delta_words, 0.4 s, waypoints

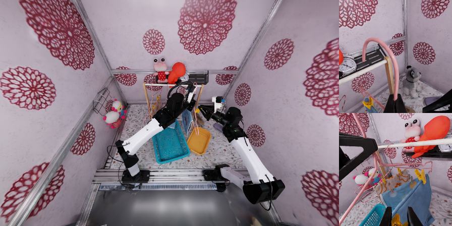R 203 476 437, -73 2 68, 66 27 71, 19. L 144 399 459, 66 3 75, 74 10 -66, 4. Camera 891, 0 77 63, 100 0 0

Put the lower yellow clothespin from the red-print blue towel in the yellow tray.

R right 38 down 123 near 21 tipnear 21 cw 8 tipright 19 close 2 L close 4
